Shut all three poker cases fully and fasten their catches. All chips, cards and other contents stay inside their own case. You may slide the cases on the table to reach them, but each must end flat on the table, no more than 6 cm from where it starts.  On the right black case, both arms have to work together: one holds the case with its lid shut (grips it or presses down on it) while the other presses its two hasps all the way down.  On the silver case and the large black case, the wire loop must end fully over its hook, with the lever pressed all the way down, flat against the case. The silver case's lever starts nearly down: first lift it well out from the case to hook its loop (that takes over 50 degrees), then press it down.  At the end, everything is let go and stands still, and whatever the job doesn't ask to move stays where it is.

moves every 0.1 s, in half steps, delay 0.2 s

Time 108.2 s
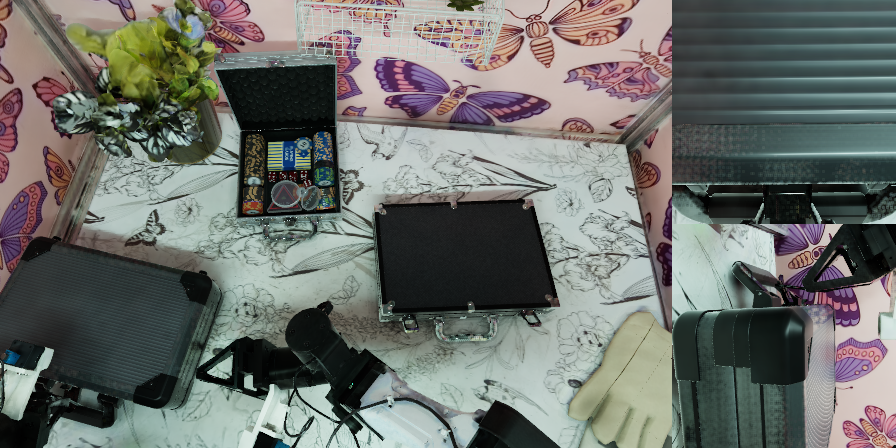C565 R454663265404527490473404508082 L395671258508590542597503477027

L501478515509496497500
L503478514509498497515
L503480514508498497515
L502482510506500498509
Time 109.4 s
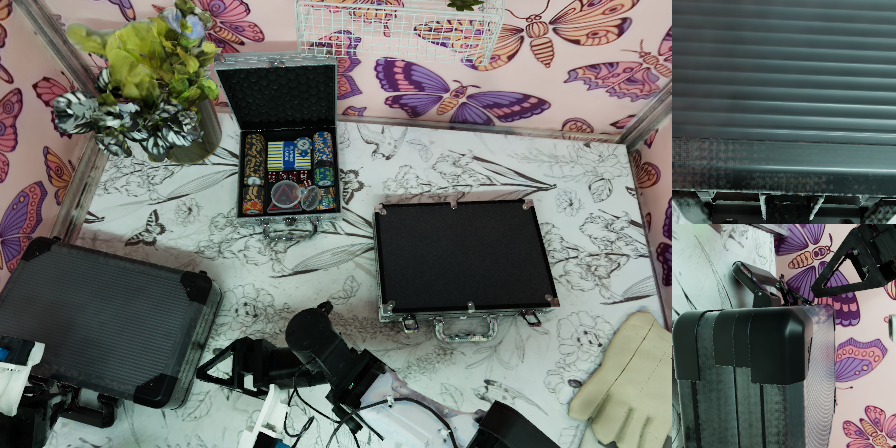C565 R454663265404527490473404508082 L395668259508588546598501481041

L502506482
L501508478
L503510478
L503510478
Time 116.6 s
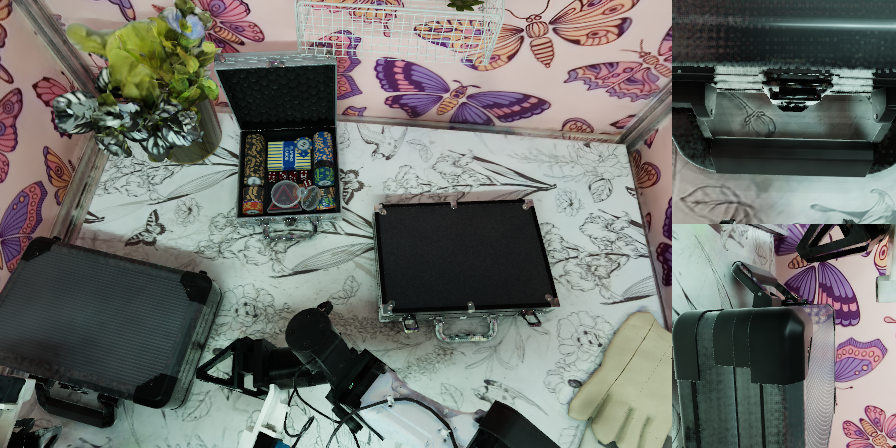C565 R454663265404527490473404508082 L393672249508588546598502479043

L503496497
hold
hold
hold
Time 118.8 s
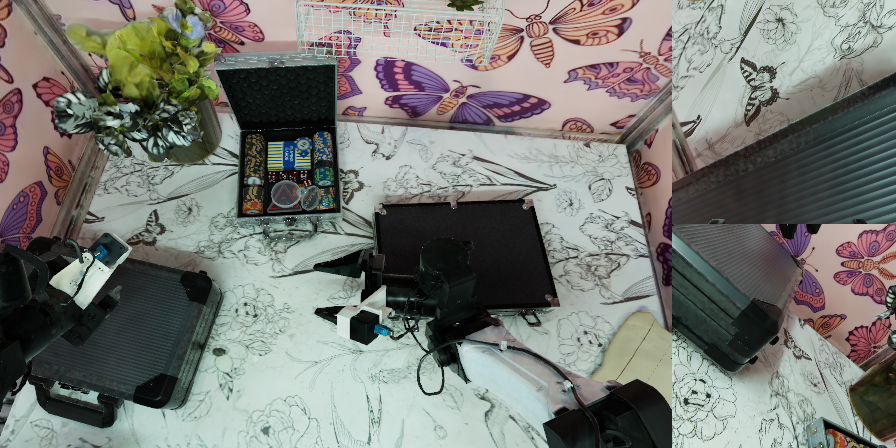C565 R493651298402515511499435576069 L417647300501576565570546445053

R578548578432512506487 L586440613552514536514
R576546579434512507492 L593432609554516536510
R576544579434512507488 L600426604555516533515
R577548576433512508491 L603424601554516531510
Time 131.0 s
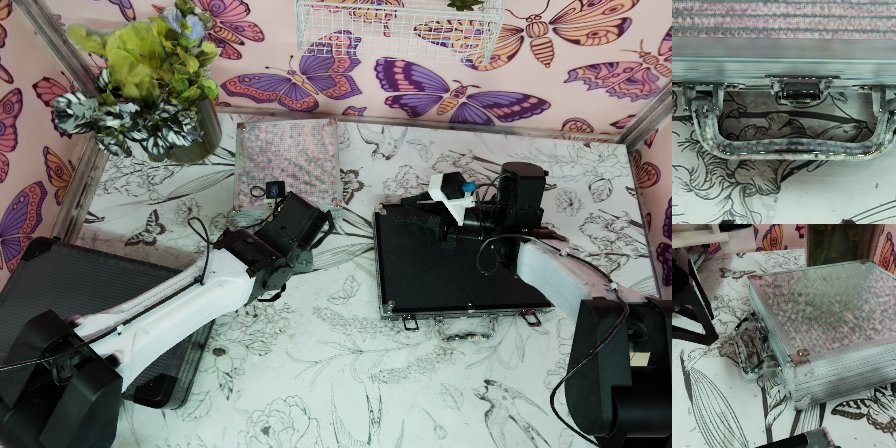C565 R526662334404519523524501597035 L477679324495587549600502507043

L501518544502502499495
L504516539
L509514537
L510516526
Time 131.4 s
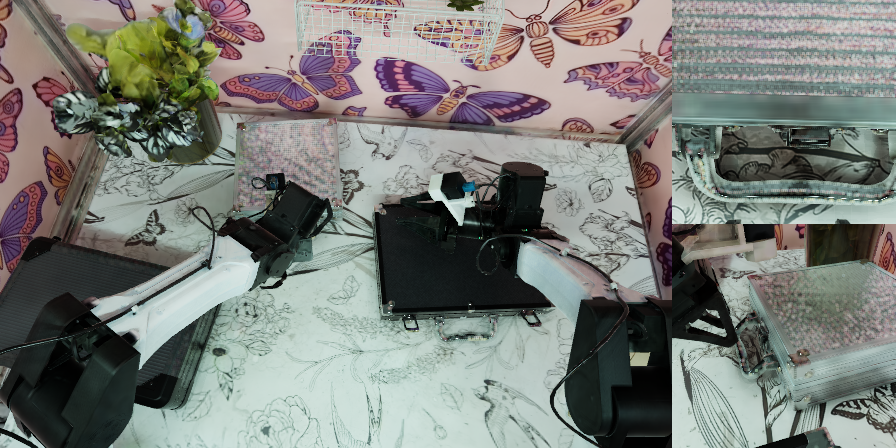C565 R526662334404519523524501597035 L476683329494587548600503508039

L508516521
L506516517
L506514517
L505510515
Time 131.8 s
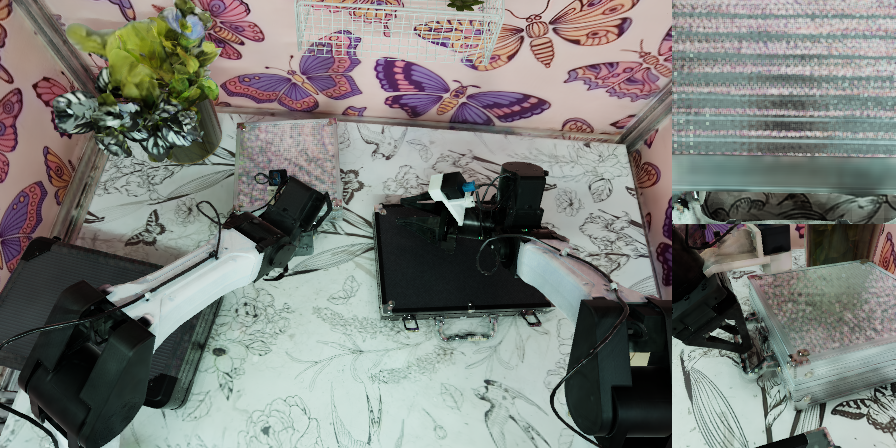C565 R526662334404519523524501597035 L477686333494587548600503507039

L505506515
L506504517
L505502519
L505502519
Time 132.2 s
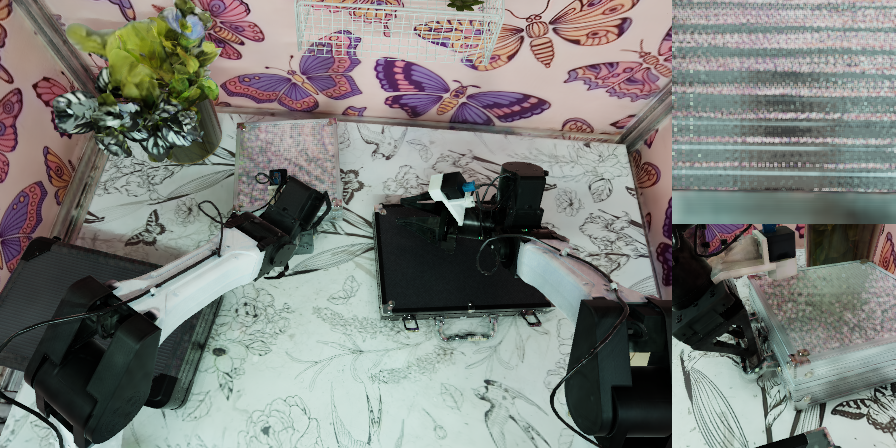C565 R526662334404519523524501597035 L477687334494587549600502507039

L503500514
L503500508
L503500503
L503500503
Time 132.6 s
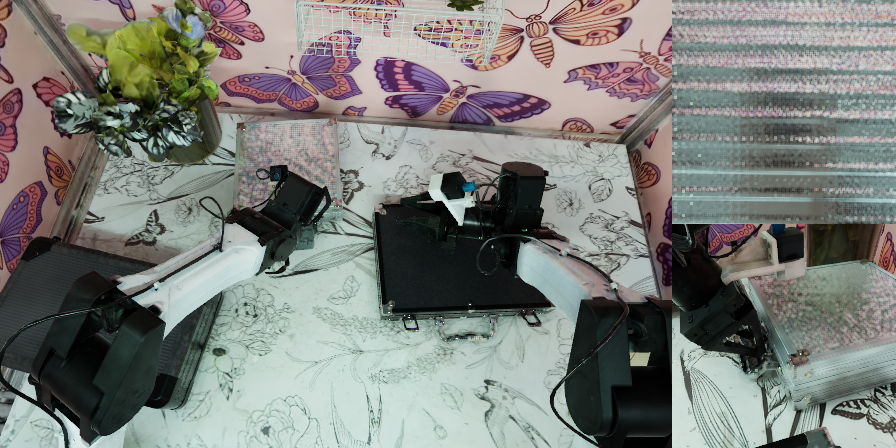C565 R526662334404519523524501597035 L477688336495587549600502507039

L503500503
L503500503
L503500503
L503500503
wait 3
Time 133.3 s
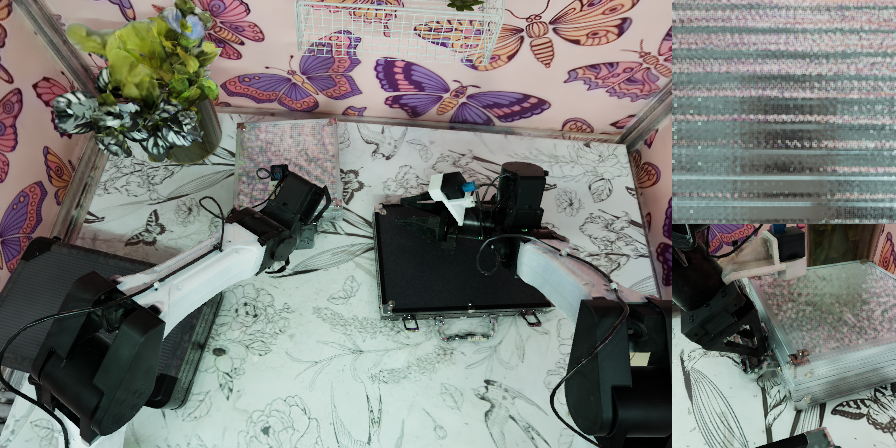C565 R526662334405519523524501597035 L477688337495587550600502507039

hold
hold
R472504510497498491495 L499502498499500503495
R446506522495496481495 L499502498501500502495
R427510527496494476495 L499500498501500502495
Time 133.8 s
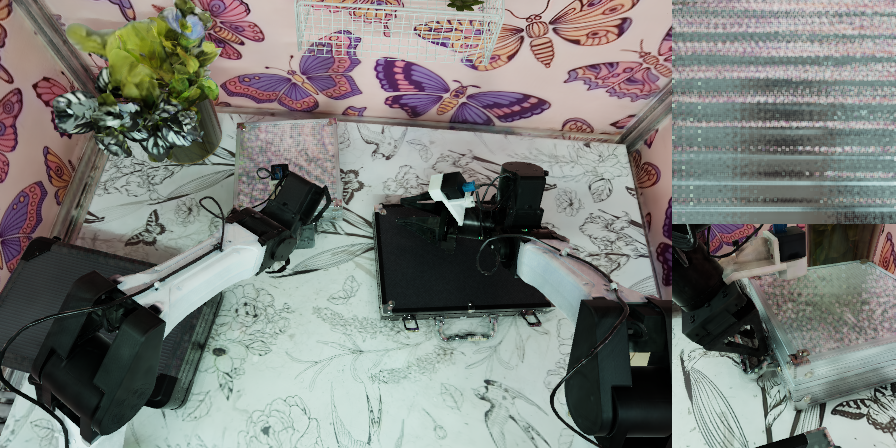C565 R526662334405519523524501597035 L477688337495587550600501507038

R417532524490494472495 L499498498500500500495
R420564519479496467495 L499498498500500500495
R432582518475498467495 L499498498500500500495
R434588518474498465495 L499498498500500500495
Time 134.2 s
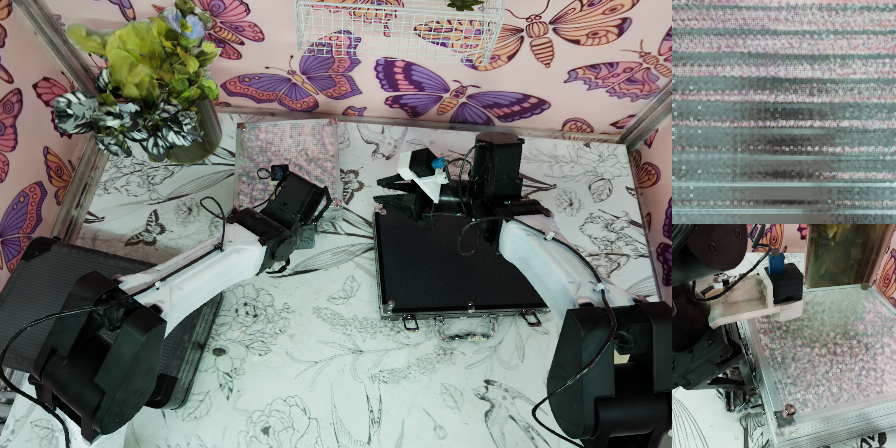C565 R514654340406527521520493598027 L477688337495587550600502507031

R434588518476498464495 L499498498500500500495
R445584512478498470495 L499498498501498502495
R462602501480498475495 L497498499501498502495
R480616492480498480495 L496498499501498502495
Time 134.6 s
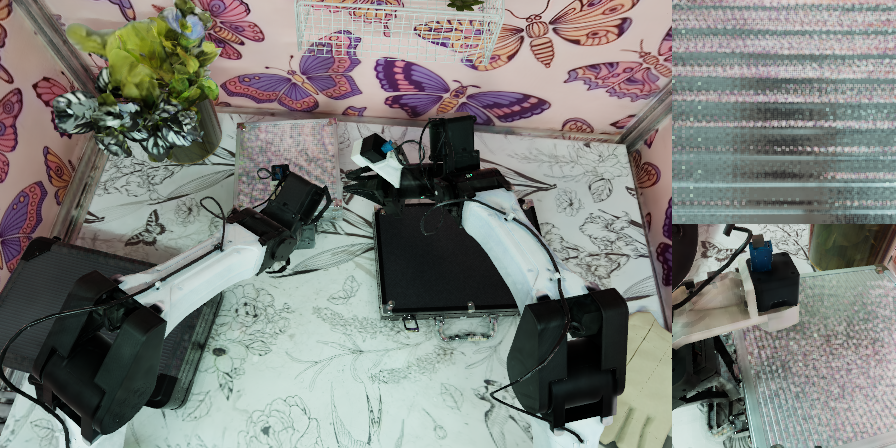C565 R501657345411541519518494598020 L478688337496587550600501506024

R493606494482500485495 L496500499499498503495
R499598496488500490495 L496500499499498503495
R498584494491498493495 L496500499499498503495
R495578493494498496500 L496500499499498503509
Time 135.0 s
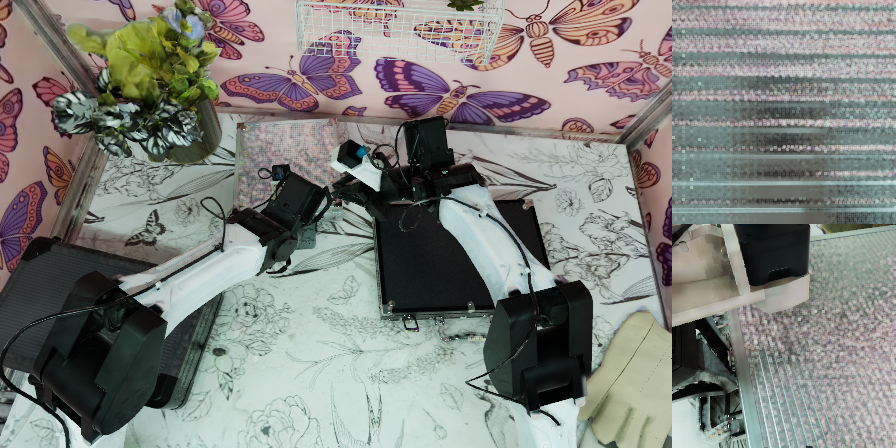C565 R498667346414549516517499598013 L478688337496587550600501506021

R495574493495496498500 L496500499
R495576491493496498500 L496500499
R496576489493496498500 L496500499
R496576489493498498500 L496498499
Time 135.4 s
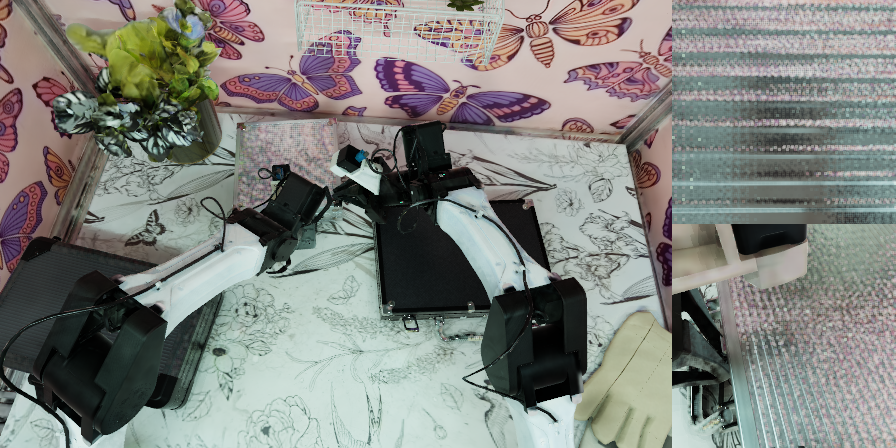C565 R498670346415550516518498598008 L478688337496587550600501506021

R496576489493498498500 L496500499
R497578486490498497500
R499584485488498496500
R498586484487498494500
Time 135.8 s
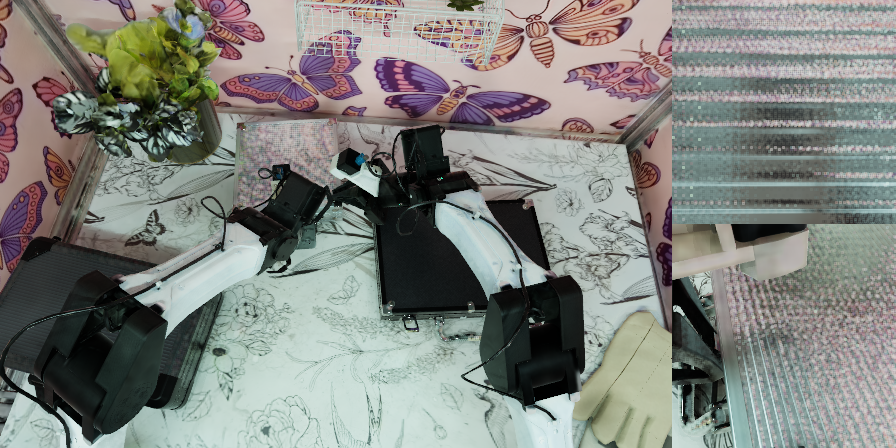C565 R497672347414549517517496598008 L478688337496587550600501506021

R500586483485498495500
R499586481485498495500
R499586481485498493500
R499586481485498493500
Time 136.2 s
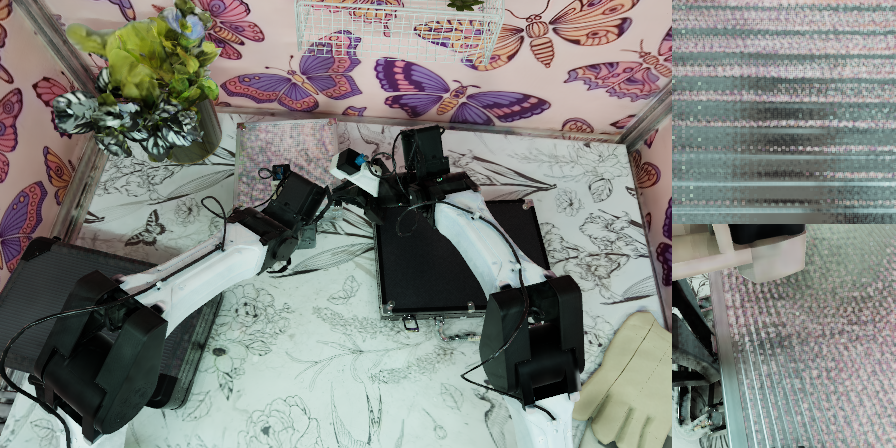C565 R497672347414548517517495598008 L478688337496587550600501506021

R501586480485498493500
R501584480485500493500
R503584480482500492500
R503584480482500492500
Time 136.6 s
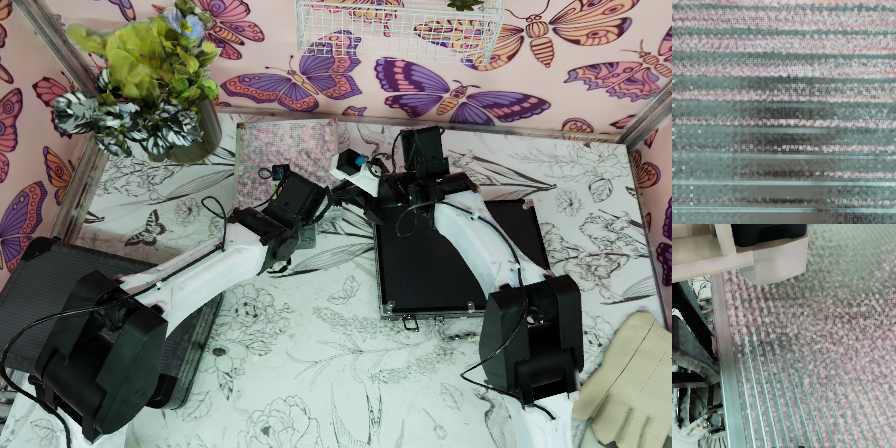C565 R497672347413547517516494599008 L478688337495587550600502507021

R503580480481502490500
R505580479481502490500
R505582479481502490500 L500498494496500499500
R505580479481502490500 L500498489493500498500
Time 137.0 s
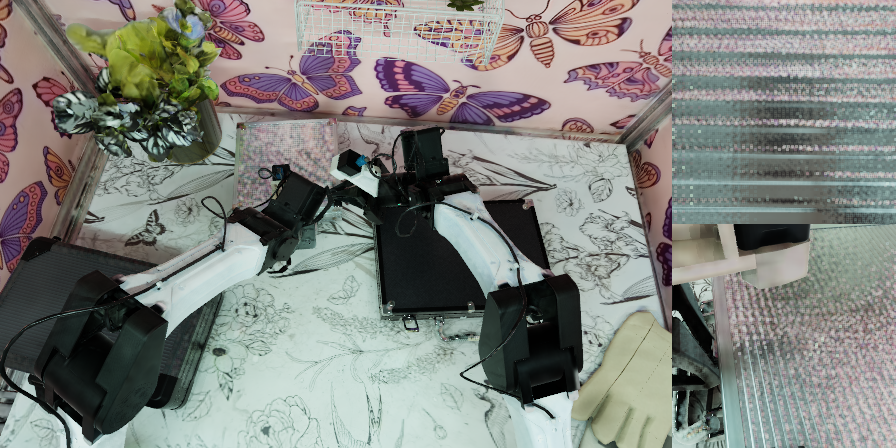C565 R496672347412545517515493599008 L478688337495587550600502507021

R505582479481502488500 L502496487489500498500
R506582481481502488500 L501494480487500498500
R506582481481502488500 L503494478482502498500
R506580481481502488500 L503492478480502497500
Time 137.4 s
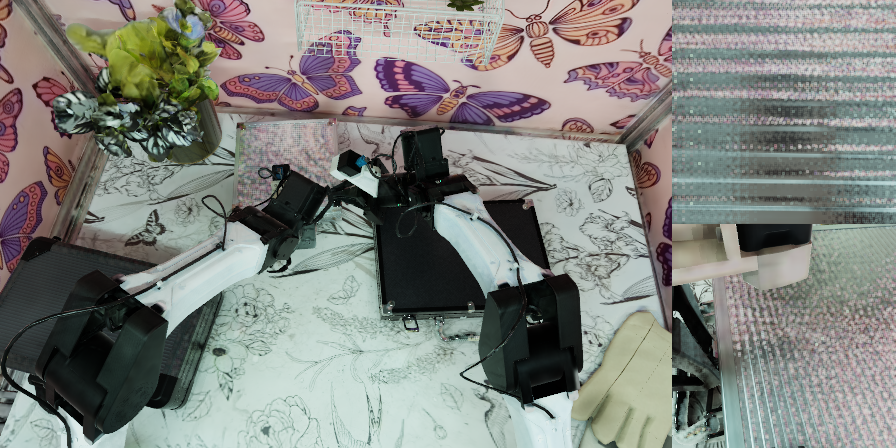C565 R496672347412545517515493599008 L478688337495588548600502507021

R506582481481502488500 L503492478477502496500
R506582481481504488500 L504490475475502494500
R506582481479504489500 L503488473475502494500
R506582481479504489500 L502486471475502494500
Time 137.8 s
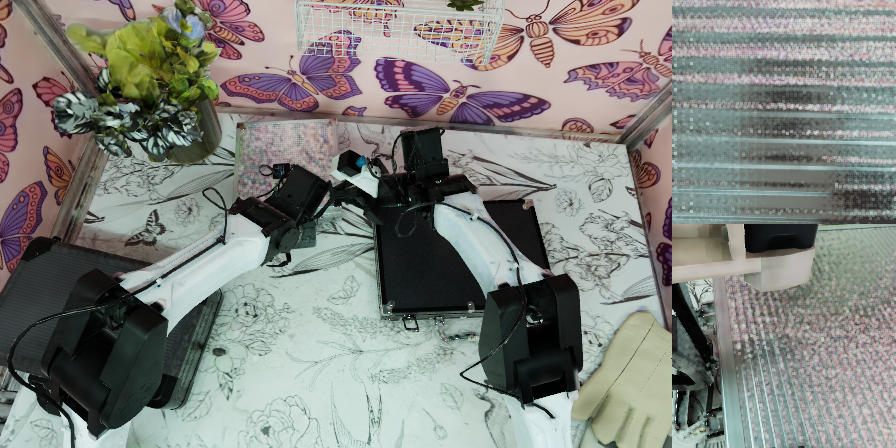C565 R496672347412544517515493599008 L478687335494591541600503507021

R506582481481504488500 L502482471475502494500
R508582480481504488500 L504478471475502494500
R506582481480504486500 L503472473481502494500
R508582480478504487500 L504468477485502495500
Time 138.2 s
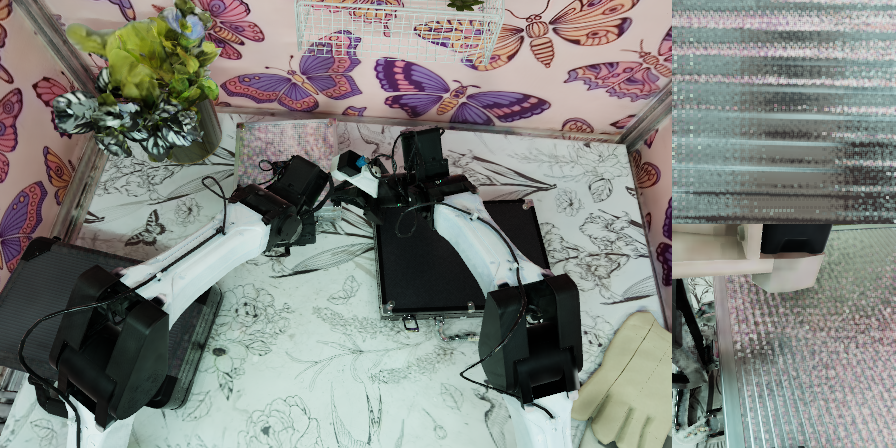C565 R496672347412544516515493599008 L478686334494594533600503507021

R508582480478504487500 L503468484492502495500
R508580480478504487500 L504464488492502495500
R508580482478504487500 L505470492493502494500
R508582482478504487500 L505474492495502493500
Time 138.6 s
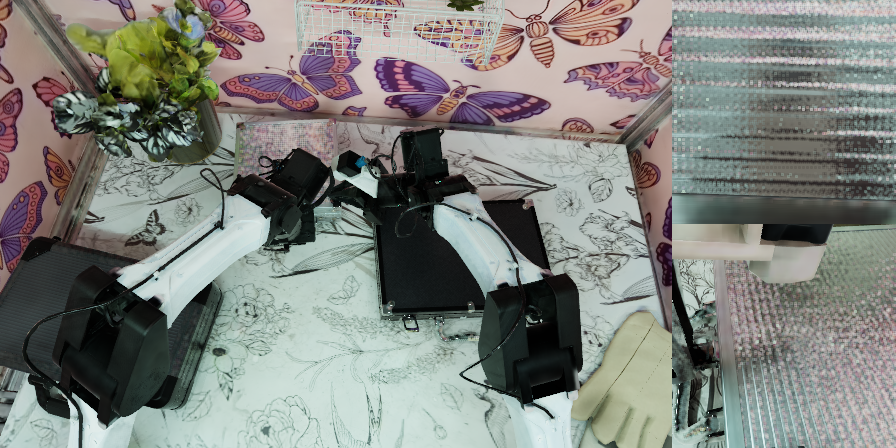C565 R496672347412544516514492599008 L477684332494596528600504507022

R508580482478504487500 L506482493495502493500
R508582482480504486500 L506484493497502492500
R508582482480504486500 L506484493497502492500
R510582481480504486500 L506486493497502492500
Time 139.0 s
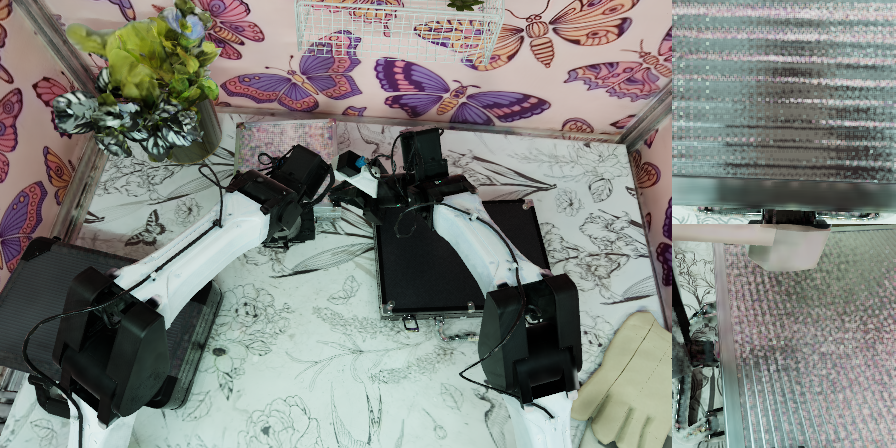C565 R496672347412544516514493599008 L477682332493596528600505507022

R510582481480504486500 L506486493497502492500
R508582482480504486500 L506486493497502492500
R508580482480504486500 L506486493498502494500
R508582482480504486500 L506488493
R510582481480504486500 L504488494
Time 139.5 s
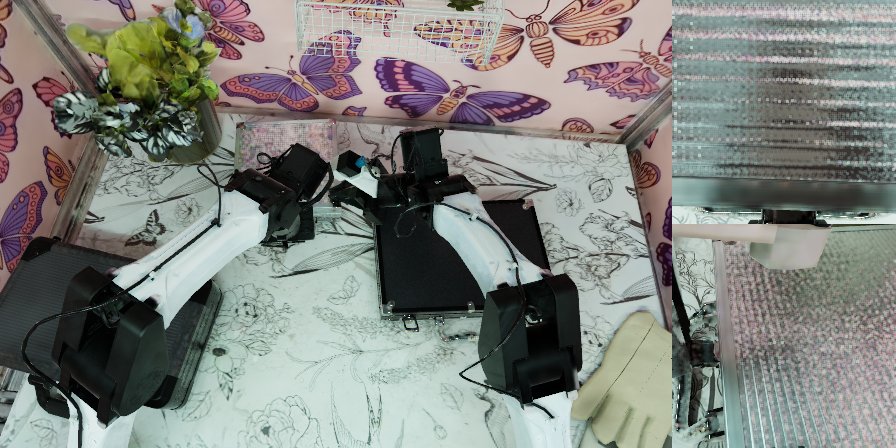C565 R496672347412544516514493599008 L477682332495596527600504507022

R508580482480504486500 L504488494
R508580482480504486500 L504490494
R508582482480504486500 L505494496
R510582481480504486500 L506504500
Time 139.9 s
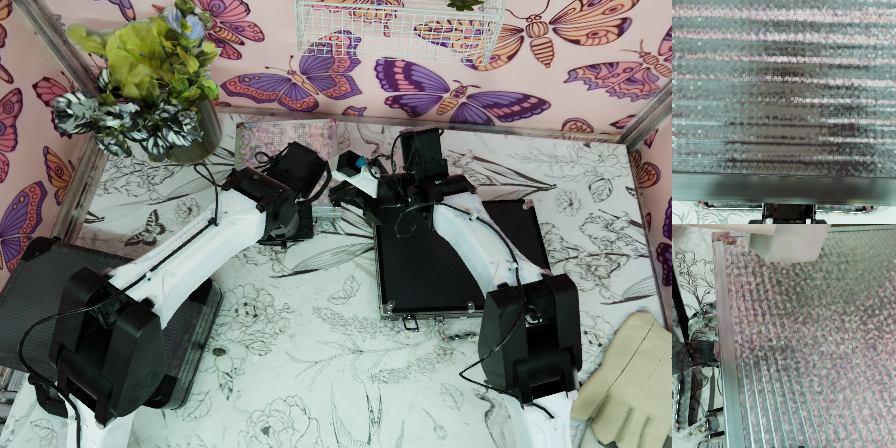C565 R496672347412544516514493599008 L477681332496596526600502507021

R508582482480504486500 L509518507
R508582482480504486500 L508520510
R508582482480504486500 L506520511
R508582482480504486500 L506520511
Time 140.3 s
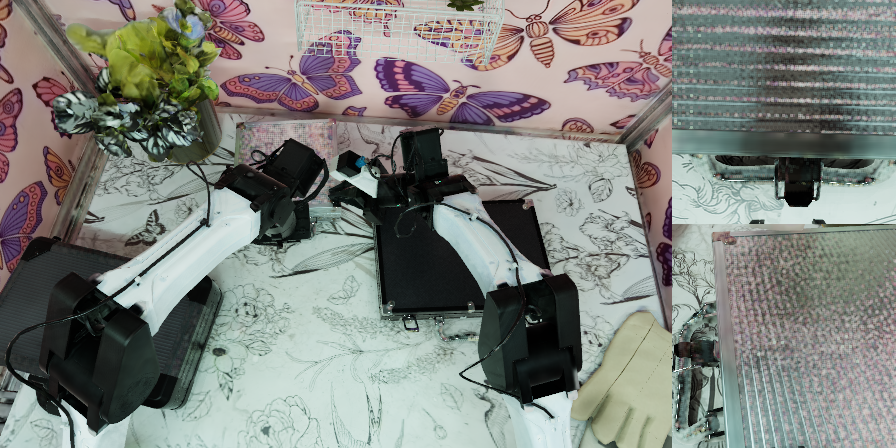C565 R496672347412544516514493599008 L476678330496597525600503507021

R508580482480504486500 L505520507
R508580482480504486500 L501520504
R508582482480504486500 L499516503
R508582482480504486500 L498508501
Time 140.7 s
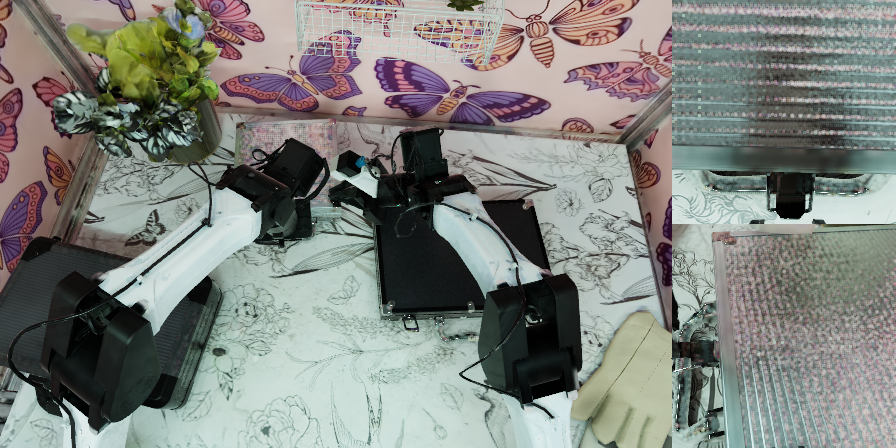C565 R496672347412544516514493599008 L477679331497596527600502507021

R510580481480504486500
R510580481480504486500
R508582482480504486500
R508580482480504486500 L499500498500500500515
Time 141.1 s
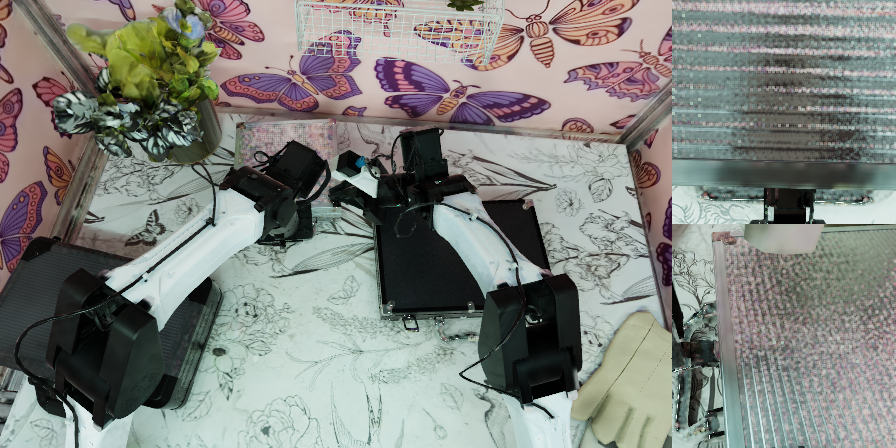C565 R496672347412544516514493599008 L477680331496596526600502507021

R508580482480504486500 L499500498500500500515
R508582482480504486500 L499500498500500500509
R510582481480504486500
R508582482480504486500
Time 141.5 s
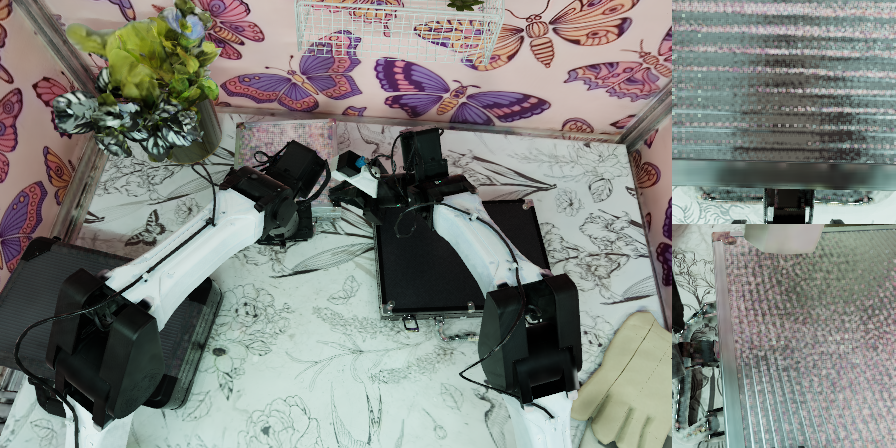C565 R496672347412544516514493599008 L477680331496596526600502507035

R508582482480504486500
R508582482480504486500 L499506498
R508580482480504486500 L499512496
R510582481480504486500 L499518496
R510580481480504486500 L499520496
R508580482480504486500 L499514498
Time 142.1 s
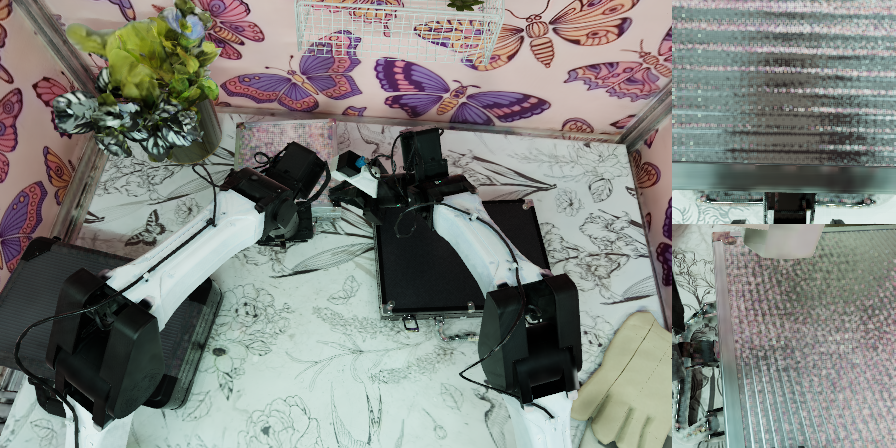C565 R496672347412544516514493599008 L477681331496597526600502507035

R508582482480504486500 L500514500
R508582482480504486500 L502514499
R508580482480504486500 L502512499
R510580481480504486500 L501510497
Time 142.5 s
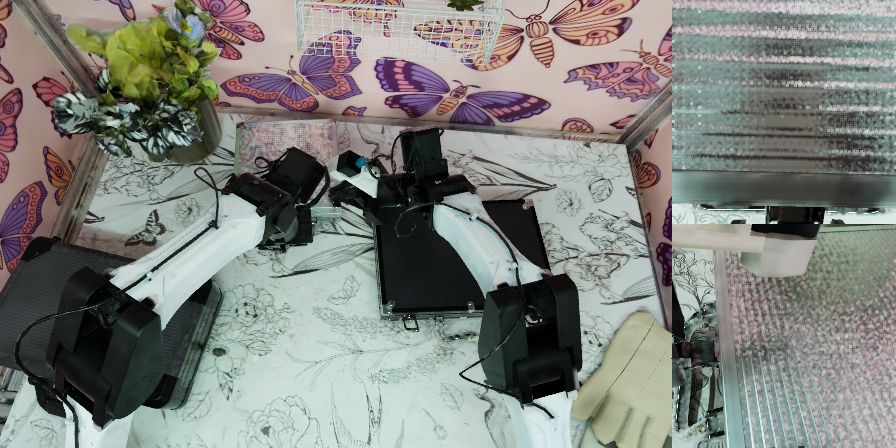C565 R496672347412544516514493599008 L477683331496597526600502507035

R510582481480504486500 L499508498
R508582482480504486500 L499506498
R508580482480504486500 L499504498
R510582481480504486500 L499504498
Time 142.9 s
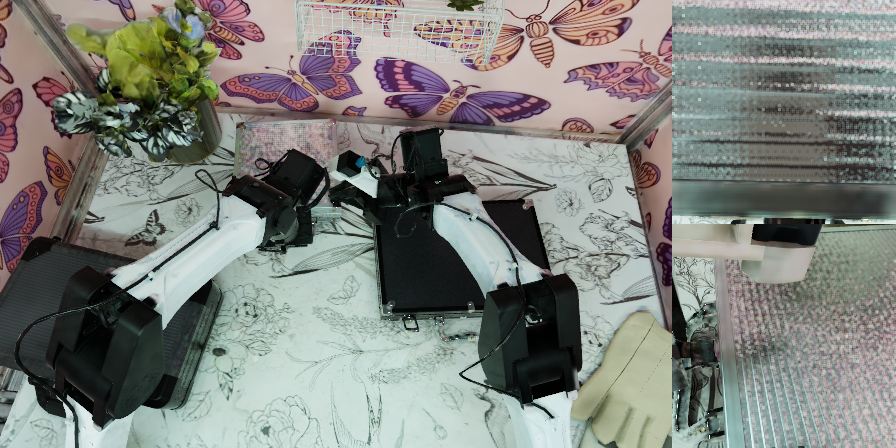C565 R496672347412544516514493599008 L477684331496596526600502507035

R508582482480504486500 L499504498
R508582482480504486500 L499504498
R508582482480504486500
R508580482480504486500
R510582481480504486500 L500502500498500501485
R508580482480504486500 L500502500498500501485
R508580482480504486500 L502502499498500501492
R510582481480504486500
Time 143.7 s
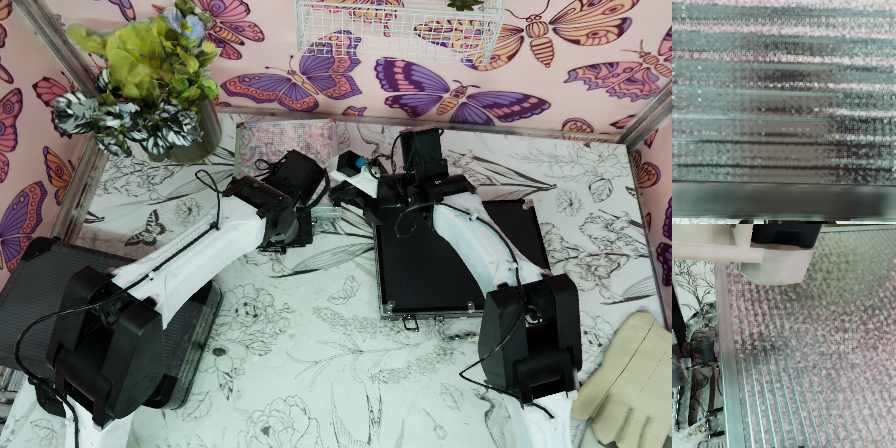C565 R496672347412544516514493599008 L477685331497596526600502507025

R510580481480504486500
R510582481480504486500
R510582481480504486500 L499494503
R508580482480504486500 L499494503
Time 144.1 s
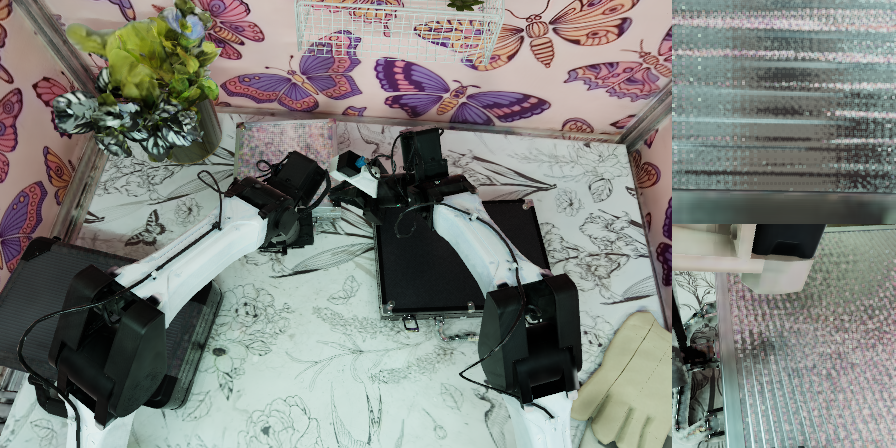C565 R496672347412544516514493599008 L477686331497597526600502507022

R510580481480504486500 L501494502
R508580482480504486500 L501494502
R510582481478504487500 L501494502
R510582481480504486500 L501496502
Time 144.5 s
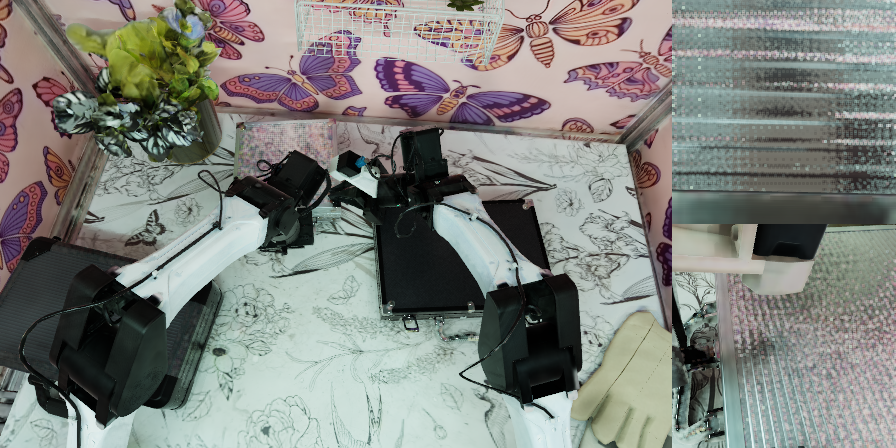C565 R496672347412544516514493599008 L477686331496597525600502507022

R508582482480504486500 L501496502
R510582481480504486500 L501496502
R510582481480504486500 L499496503
R508582482480504486500
R510582481480504486500
R510580481480504486500
R510582481478504487500
R508582482480504486500 L501490502
R510582481480504486500 L501482502
R510580481480504486500 L501474504
R508580482480504486500 L499472504
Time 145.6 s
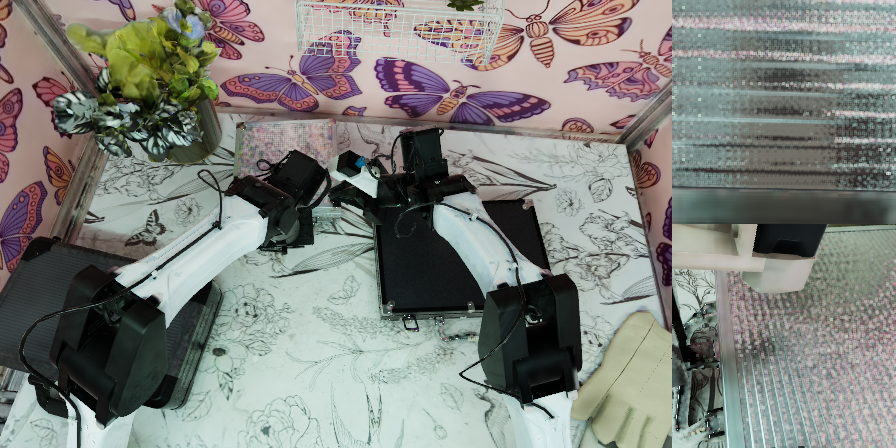C565 R496672347412544516514493599008 L477685331496597525600502507022

R508582482480504486500 L501468508
R510582481480504486500 L502468510
R510580481480504486500 L502480506
R510582481478504487500 L504490499
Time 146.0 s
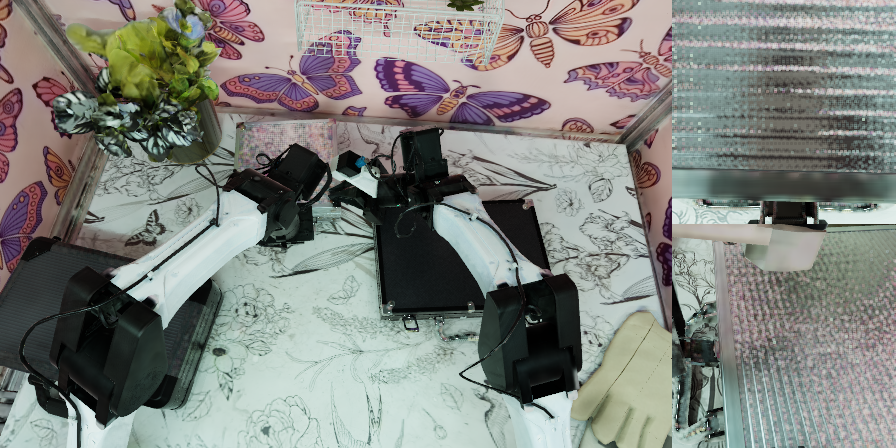C565 R496672347412544516514493599008 L477681332495596526600503507022

R508580482478504487500 L505498496
R510582481478504487500 L504502494
R510582481480504486500 L505502496
R510582481480504486500 L505502496
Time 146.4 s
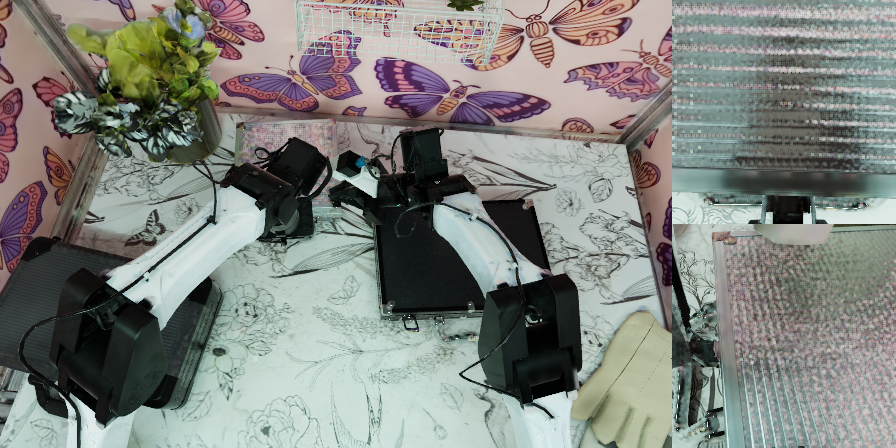C565 R496672347412544516514493599008 L477679333495596527600503507022

R510582481480504486500 L505502496
R510582481480504486500 L505502496
R510582481480504486500 L505502496
R510582481480504486500 L504502499
R510582481480504486500
R510582481478504487500
R510580481480504486500
R510582481480504486500
R508580482480504486500
R510582481480504486500
